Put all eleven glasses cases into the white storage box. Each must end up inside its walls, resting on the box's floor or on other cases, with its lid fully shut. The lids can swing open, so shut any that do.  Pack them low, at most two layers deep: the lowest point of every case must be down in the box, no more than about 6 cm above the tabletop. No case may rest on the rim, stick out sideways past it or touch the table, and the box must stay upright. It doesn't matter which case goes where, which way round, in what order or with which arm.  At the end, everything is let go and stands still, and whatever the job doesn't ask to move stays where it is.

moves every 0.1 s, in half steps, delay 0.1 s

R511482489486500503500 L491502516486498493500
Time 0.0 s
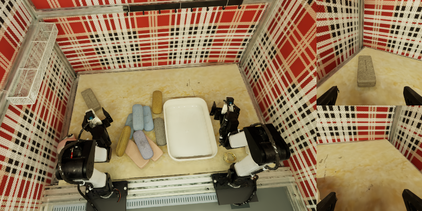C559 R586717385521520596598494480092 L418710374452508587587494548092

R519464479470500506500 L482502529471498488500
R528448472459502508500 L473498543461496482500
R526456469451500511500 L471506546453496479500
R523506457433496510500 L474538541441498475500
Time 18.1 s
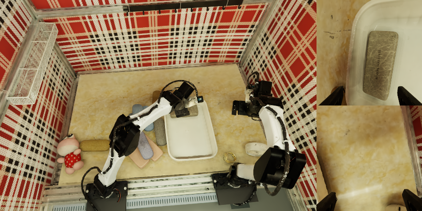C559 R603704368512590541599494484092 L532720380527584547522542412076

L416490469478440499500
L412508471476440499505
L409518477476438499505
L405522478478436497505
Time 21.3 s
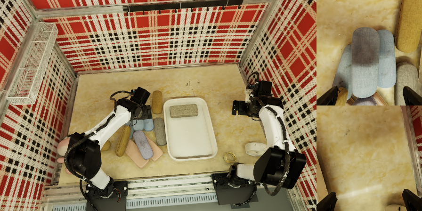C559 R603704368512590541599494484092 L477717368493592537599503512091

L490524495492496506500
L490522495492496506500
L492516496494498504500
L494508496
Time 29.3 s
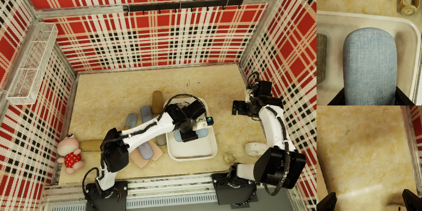C559 R603704368512590541599494484092 L539710334534593513517507402061

L515550477480508501490
L515550477480508501490
L513548479482508501490
L511542483486506501490
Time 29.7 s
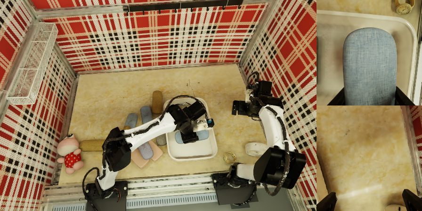C559 R603704368512590541599494484092 L540713332535593508515503401061

L511536485488506501490
L509534486490504501490
L509534488490504501490
L509534488490504501490
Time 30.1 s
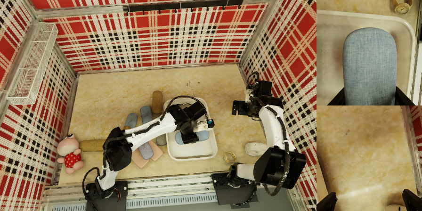C559 R603704368512590541599494484092 L540713331535594506514502401061

L507532490490504501490
L504522492494502500490
L502510494
hold
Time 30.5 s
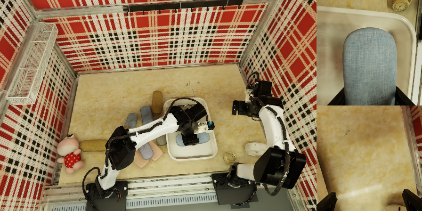C559 R603704368512590541599494484092 L541718330534594502512497401061

L502494502
L500494502
L498496500
L498496500
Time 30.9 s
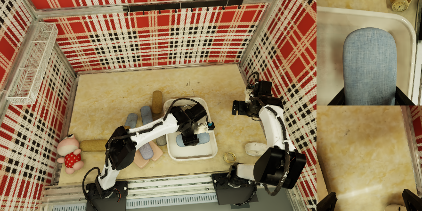C559 R603704368512590541599494484092 L541718330535594501512497401061

L498496500
L498494500
L498494502
L498494500
L498494500
L499518490484502499490
L499542480470502498490
L502566466456504497490
L504588462450506499490
L506602462456504499490
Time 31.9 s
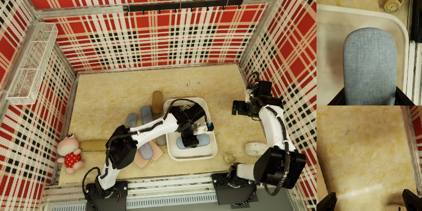C559 R603704368512590541599494484092 L541721327537593490511485402061

L508602462466504498490
L508576466478504497490
L511554477486502495490
L511534485492502496490
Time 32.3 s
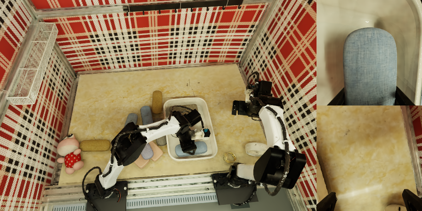C559 R603704368512590541599494484092 L540733321535590476510471405061

L507526490494500498490
L504522492494500500514
L502518492494500502508
L501516490492500502507
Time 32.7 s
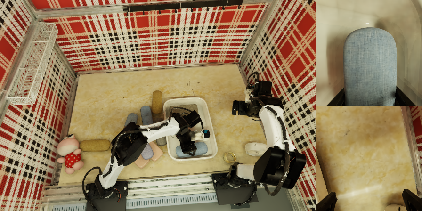C559 R603704368512590541599494484092 L541735321538590476509471405066

L499518490492500504500
L497518490494500504500
L496518492494500504500
L496518494496500506500
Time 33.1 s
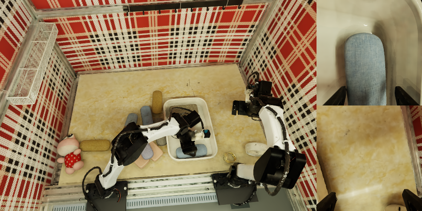C559 R603704368512590541599494484092 L542735321538589475509470405069

L494474506496498504500
L491426518498496504500
L481382523502484500500
L467360522504474498500
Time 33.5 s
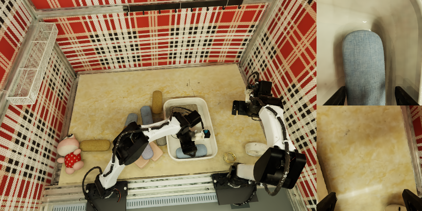C559 R603704368512590541599494484092 L542733321536589473510468406069

L439376518506462500500
L427388518508454500500
L421420517510446503500
L423446522510442505500
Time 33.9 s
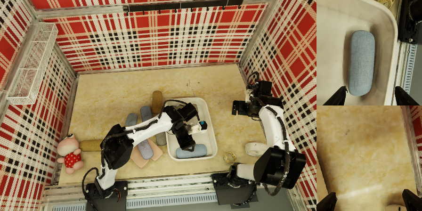C559 R603704368512590541599494484092 L536717322541589480525468409069

L426464526512440505505
L432466532516440503505
L434468536518438501500
L434466538518438501500
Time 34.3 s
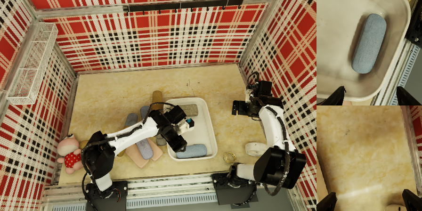C559 R603704368512590541599494484092 L525715321540591491549470418074

L434470538518438501500
L432474538518436501500
L430476536518436501500
L428476536518436503500
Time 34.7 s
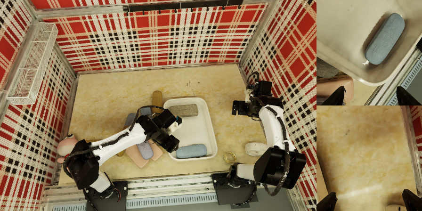C559 R603704368512590541599494484092 L516714323537593504570475433074

L428474536518436503505
L426476536518436503505
L422478536518436505500
L420480533516436505500
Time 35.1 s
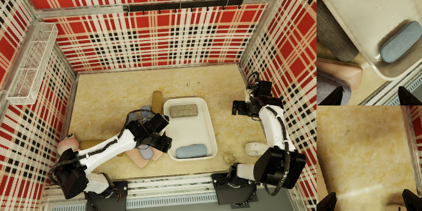C559 R603704368512590541599494484092 L507713325532594516586479454078

L416480531516436507500
L412484527514434509500
L408484525511434511505
L407486523511434511505
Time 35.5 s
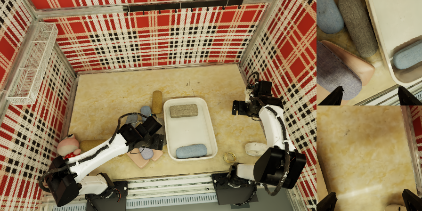C559 R603704368512590541599494484092 L498713328523594526596482479079

L403486522511434513500
L403486518509436513500
L401486518509436513500
L401486516509436515500
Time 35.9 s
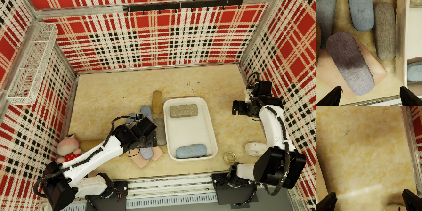C559 R603704368512590541599494484092 L488713331511594531599486507083

L399488514507436514500
L399488512507438514500
L397486510507438514505
L397486508507438516505
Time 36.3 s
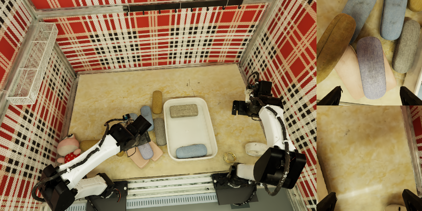C559 R603704368512590541599494484092 L476713334498595531593490535084

L397486506507438516505
L398486504505440516500
L400484504505440516500
L400484502503440516500
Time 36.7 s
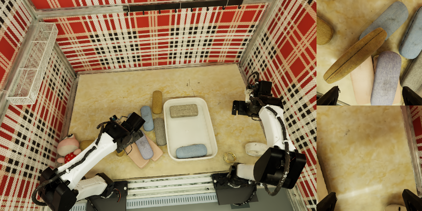C559 R603704368512590541599494484092 L465713336487595527579494561089

L402488502503442516500
L404490502503442516500
L406494503501444516500
L406498501501444518500
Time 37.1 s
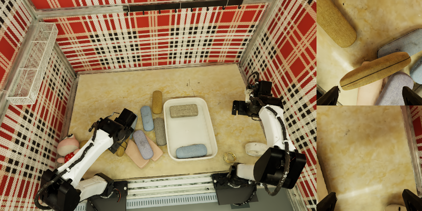C559 R603704368512590541599494484092 L452714338477595520558497581089

L406504499499446518500
L408508497497446518500
L406514495497446516500
L408518493495446516500
